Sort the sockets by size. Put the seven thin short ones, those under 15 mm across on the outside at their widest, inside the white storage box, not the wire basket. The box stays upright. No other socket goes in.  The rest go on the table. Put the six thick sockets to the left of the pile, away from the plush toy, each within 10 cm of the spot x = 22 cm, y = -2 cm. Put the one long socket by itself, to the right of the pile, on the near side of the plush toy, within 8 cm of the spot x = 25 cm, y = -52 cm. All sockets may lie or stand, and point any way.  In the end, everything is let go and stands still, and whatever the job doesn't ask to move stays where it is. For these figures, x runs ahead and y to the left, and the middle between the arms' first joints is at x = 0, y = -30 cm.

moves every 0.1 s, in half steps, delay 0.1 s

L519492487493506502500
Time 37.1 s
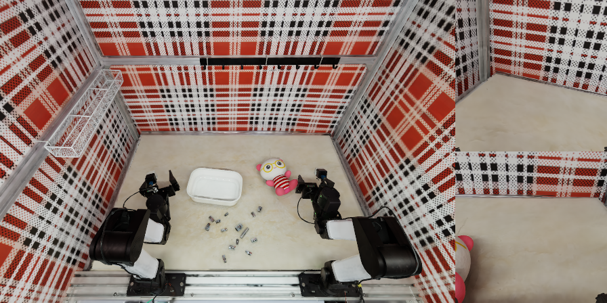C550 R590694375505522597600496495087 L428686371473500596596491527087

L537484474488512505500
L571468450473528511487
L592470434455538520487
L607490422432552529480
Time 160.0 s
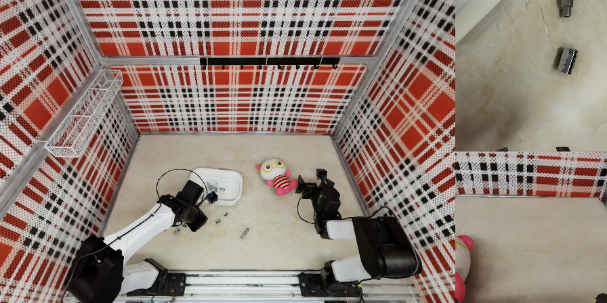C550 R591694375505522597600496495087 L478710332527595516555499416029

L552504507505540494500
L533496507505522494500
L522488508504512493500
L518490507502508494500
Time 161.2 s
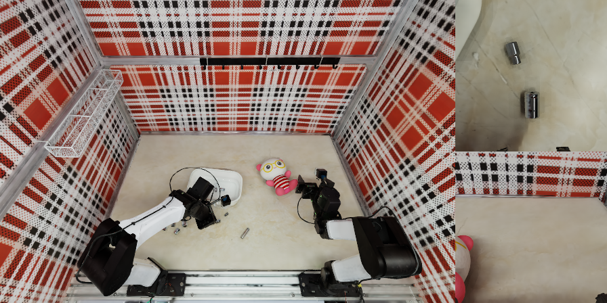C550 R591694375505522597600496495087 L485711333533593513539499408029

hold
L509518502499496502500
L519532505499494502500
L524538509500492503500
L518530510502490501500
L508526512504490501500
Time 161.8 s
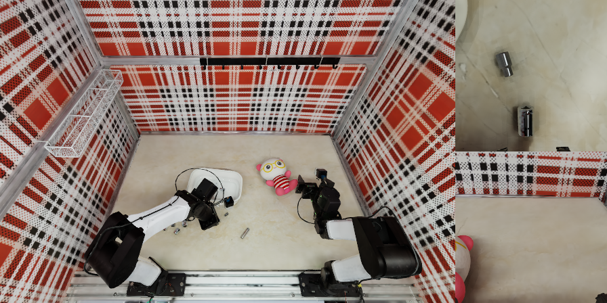C550 R591694375505522597600496495087 L489715333533594511538497408029

L501528511504490501500
L499532507503492503500
L497534503502492504500
L497532500501494506500
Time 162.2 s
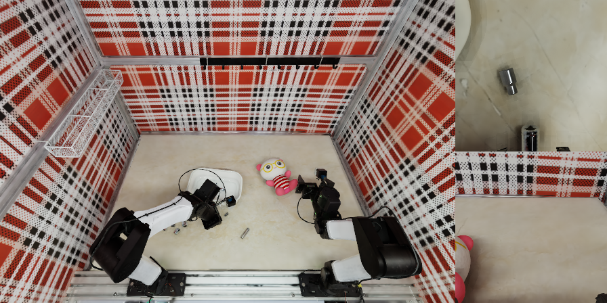C550 R591694375505522597600496495087 L490717335534593513540498408029

L494524501502494504500
L494526501502494504500
L493528499501494506500
L491526498501494506500
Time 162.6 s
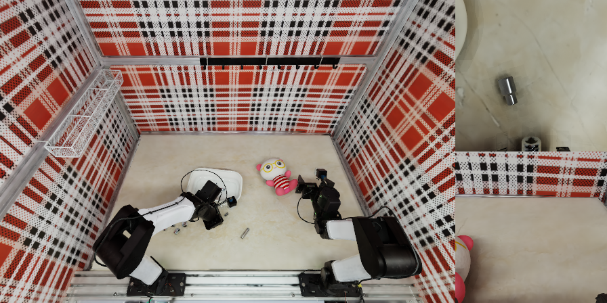C550 R591694375505522597600496495087 L491719336534593513540498408029

L490522497501494506500
L488516495501494506500
L488514495501494506500
L488516495499494504500
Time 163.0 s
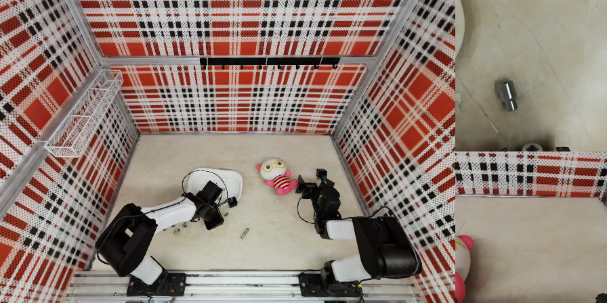C550 R591694375505522597600496495087 L492720336534593513540498408029

L488516495499494504500
L488512495499494504500
L493508499
L497504500
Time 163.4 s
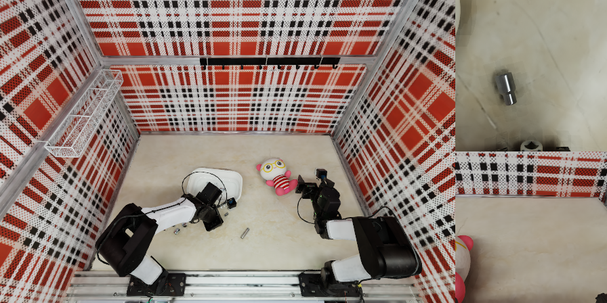C550 R591694375505522597600496495087 L490721335532594514542499409029

hold
hold
hold
L498500499500502500471
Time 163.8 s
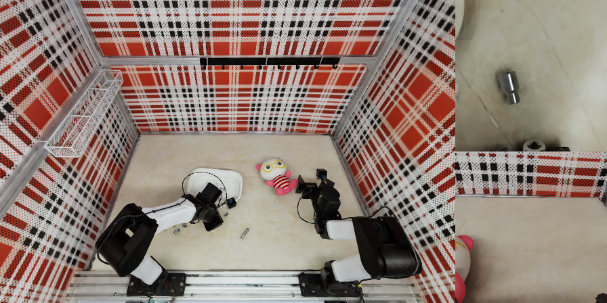C550 R591694375505522597600496495087 L490722335532594514543499410029

L498500499500502500471
L498500499500502500489
L500500500500502500489
L500500500500502500489
L490474494
L481448489
L477412494500494500490
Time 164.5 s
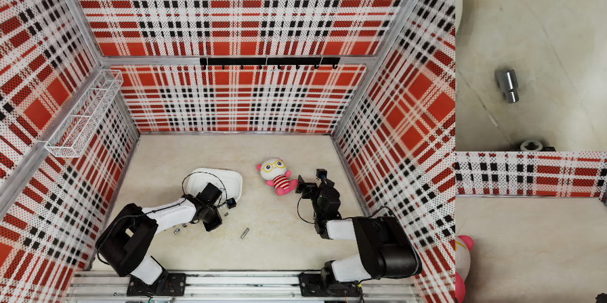C550 R591694375505522597600496495087 L489721334531594513543498410012

L479382506501486498490
L497372557501474498490
L507378592499462502490
L518416625496450505490
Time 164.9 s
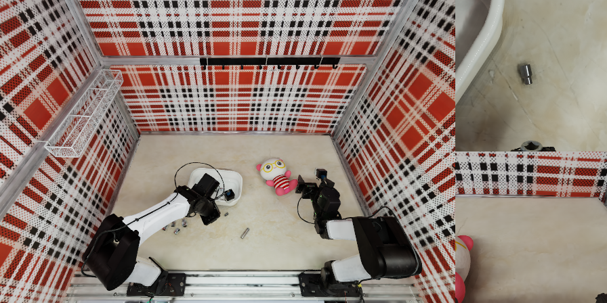C550 R591694375505522597600496495087 L490702342532593519550500413012

L522454636492444506490
L523512634489440507490
L523544634492440506490
L518578609495446503490
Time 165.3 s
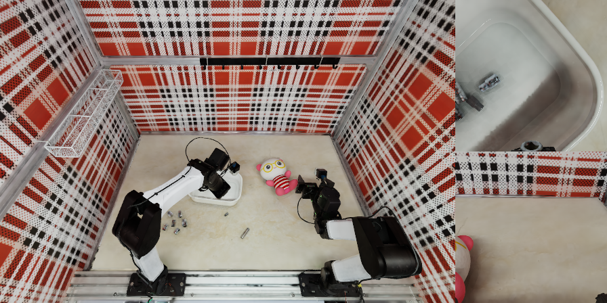C550 R591694375505522597600496495087 L497702363523595521570499429012

L516594589502450501490
L511580564507462498490
L512560557509472495490
L508528540509484495490
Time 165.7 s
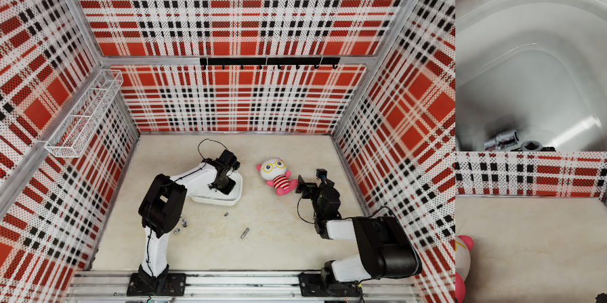C550 R591694375505522597600496495087 L499718372517596522582499442012

L505508528508490496490
L499500517506492499490
L497500513503492500490
L495500509503494500490
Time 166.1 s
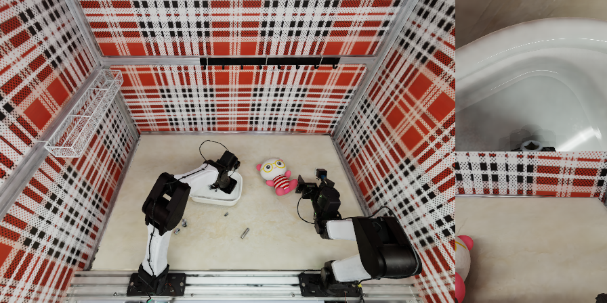C550 R591694375505522597600496495087 L500719374518595525583499444012

L495500509
L496502507
L495502506
L495502503
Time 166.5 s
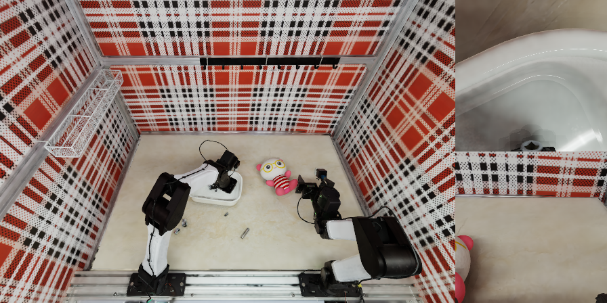C550 R591694375505522597600496495087 L500719375518595527584499446012

L496502502
hold
hold
hold
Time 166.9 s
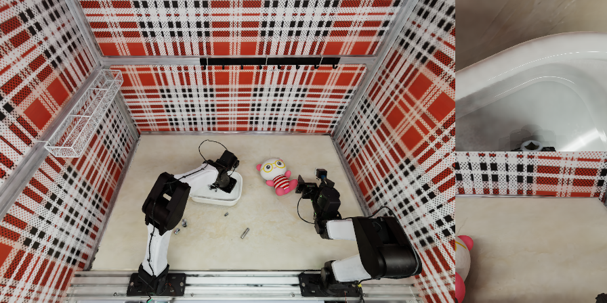C550 R591694375505522597600496495087 L500719376518595527584499446012

hold
L500500500499500502515
L500500500499500502515
L500500500500500500512
hold
L500496500
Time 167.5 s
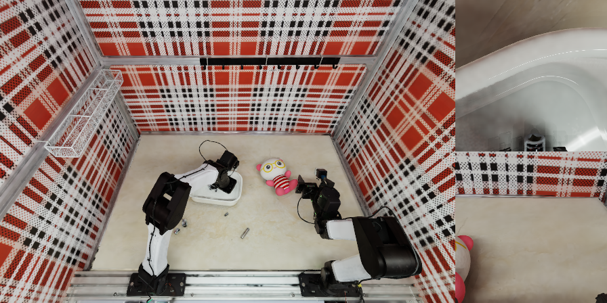C550 R591694375505522597600496495087 L500720375517595526584500446025

L500496500
L496474492
L493452486
L488410474505502497500
L485364464512504492500
L483346439523506485500
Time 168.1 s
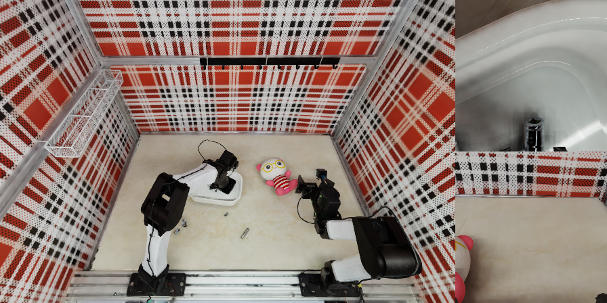C550 R591694375505522597600496495087 L498713373517595526584500446025

L479358410527508483500
L479418376527512483500
L486464363528512482500
L497514370531512479500
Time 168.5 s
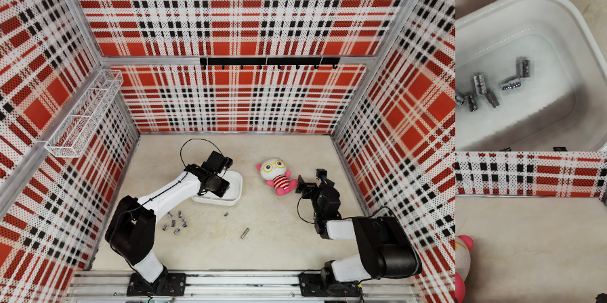C550 R591694375505522597600496495087 L492697354526589537582500443025

L504536389533508476500
L515548429533506473500
L525548461533502473500
L531530500529500475500
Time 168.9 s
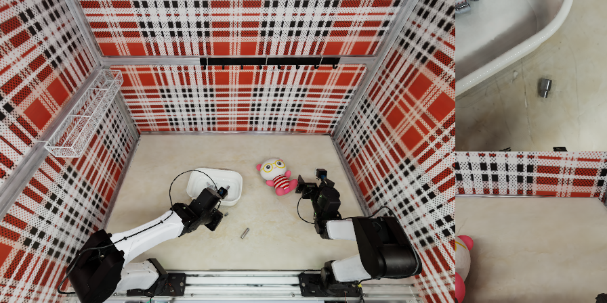C550 R591694375505522597600496495087 L489711334533585542578501438025

L536514520526498478500
L537486531522498480500
L530480523518500484500
L521478515513500487500
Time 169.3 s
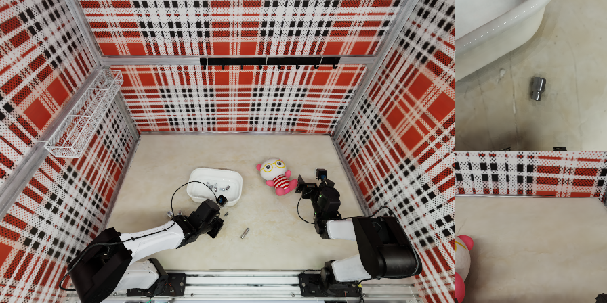C550 R591694375505522597600496495087 L492715336537579549579501439025

L515484507509502492500
L510488503507502495500
L509490502507502495500
L507492501504502495500
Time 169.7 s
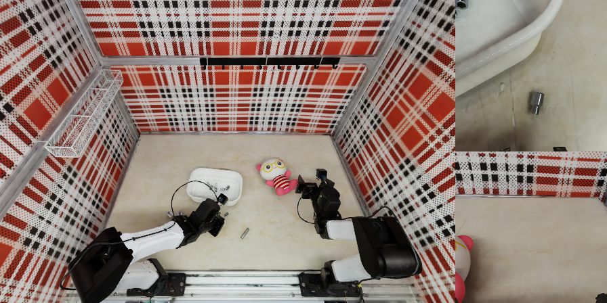C550 R591694375505522597600496495087 L493714337539577551579500439025

L504492501
L504492501
L504494501
L503494500
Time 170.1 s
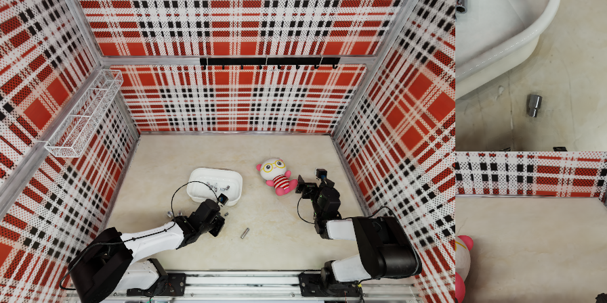C550 R591694375505522597600496495087 L493713337540576551579500439025

L503496500
hold
hold
hold
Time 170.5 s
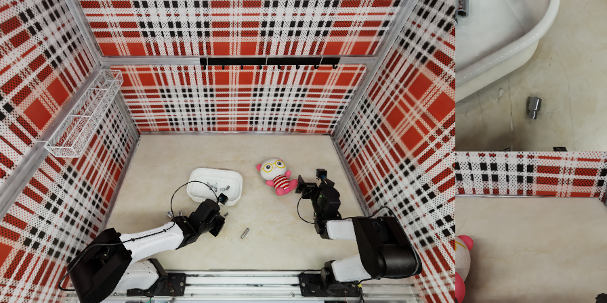C550 R591694375505522597600496495087 L493713337540576552579500439025

L512512510
L519524521
L525530529
L524518528
L527504530507500495500
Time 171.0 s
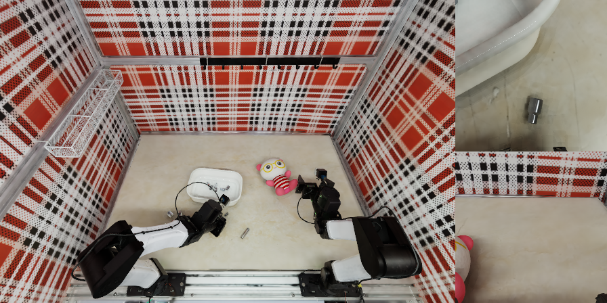C550 R591694375505522597600496495087 L495719338538578549579501439025

L527498530507500495500
L522504526505500497500
L519506524
L518506523
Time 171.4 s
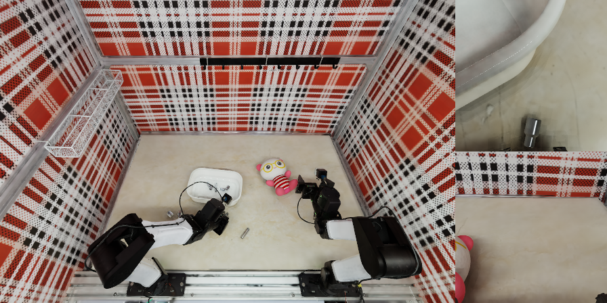C550 R591694375505522597600496495087 L497720340539577551579500439025

L515502520
L515502520
L516504521
L513504519
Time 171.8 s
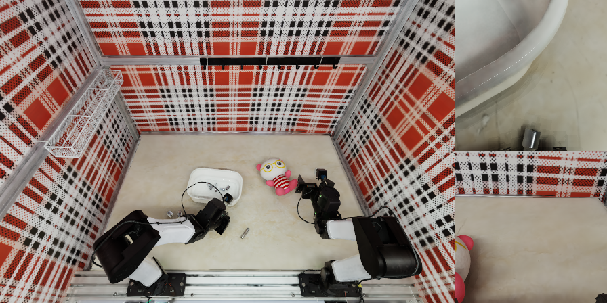C550 R591694375505522597600496495087 L498721342540576551579500439025

L511502515
L508498512
L507500511
L507500511
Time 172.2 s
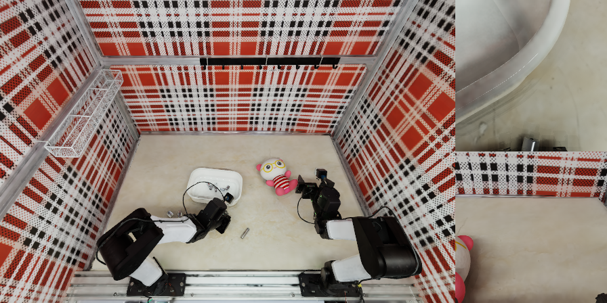C550 R591694375505522597600496495087 L499722342540576551579500439025

L505500509
L504500508
L502500507
L499500504
